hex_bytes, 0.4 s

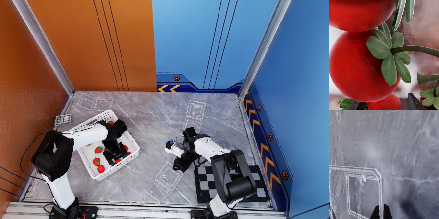R 46 880 354, -50 86 -12, 52 41 75, 5. L -241 894 392, 11 97 -22, 79 5 62, 53. Camera 920, -1 77 64, 100 1 0

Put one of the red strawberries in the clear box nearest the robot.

7F57FB80C8077F880DFA47FE7FC800800800800734
